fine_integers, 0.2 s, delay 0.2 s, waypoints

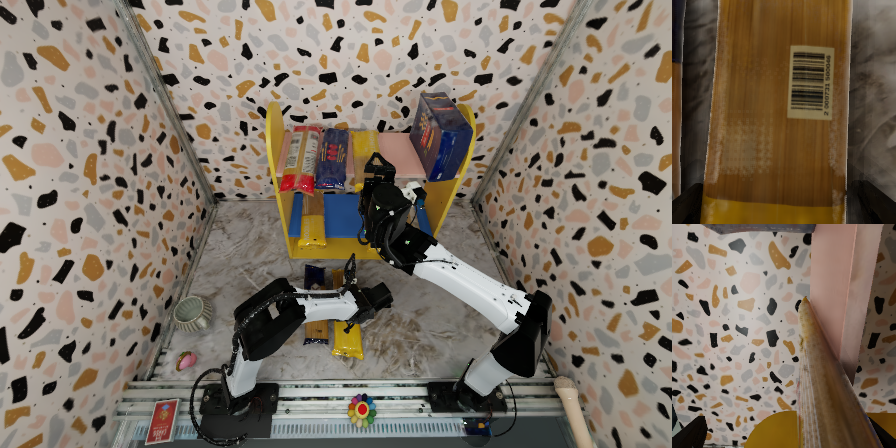R 411 -44 442, 100 -4 5, 5 4 -100, 94. L 251 9 17, 47 10 -88, 9 -99 -6, 95. Camera -126 59 880, 65 -2 -76, -1 -100 1
41145,-4399,44187,-11221,12187,-12266,9365,25110,905,1730,-29671,-1038,-7413,9493

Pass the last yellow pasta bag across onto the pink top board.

41434,-4171,41756,-12150,12439,-12584,9495,24599,763,1336,-30196,-771,-7268,9498
